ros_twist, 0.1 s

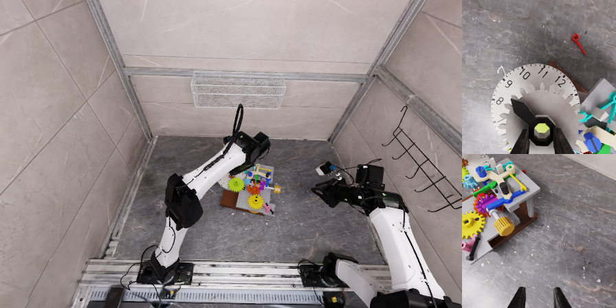R 258 -262 224, 58 45 -68, 62 -78 1, 26. L 354 56 217, 41 20 -89, 49 -87 3, 22. Camera -119 83 849, 65 -1 -76, 1 -100 3

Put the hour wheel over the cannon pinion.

right_twist: {linear: {x: 0.000, y: 0.000, z: 0.000}, angular: {x: 0.00, y: 0.00, z: 0.00}}
right_gripper: {position: 0.026}
left_twist: {linear: {x: -0.007, y: -0.007, z: -0.035}, angular: {x: 0.00, y: 0.03, z: 0.02}}
left_gripper: {position: 0.010}
